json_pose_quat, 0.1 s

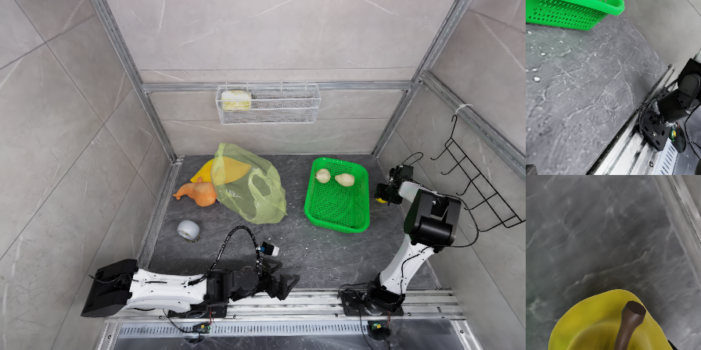R 439 -495 43, 45 -20 -87, -38 -93 1, 55. L 77 -1 144, 35 -87 -33, -63 -49 61, 93. Camera -123 76 883, 64 0 -77, -1 -100 0
{"right": {"position": [0.439, -0.495, 0.043], "rotation": [0.056, 0.949, -0.185, 0.249], "gripper": 0.055}, "left": {"position": [0.077, -0.001, 0.144], "rotation": [0.467, 0.792, -0.199, 0.339], "gripper": 0.093}}

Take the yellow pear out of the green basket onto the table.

{"right": {"position": [0.443, -0.496, 0.033], "rotation": [0.052, 0.947, -0.182, 0.261], "gripper": 0.050}}
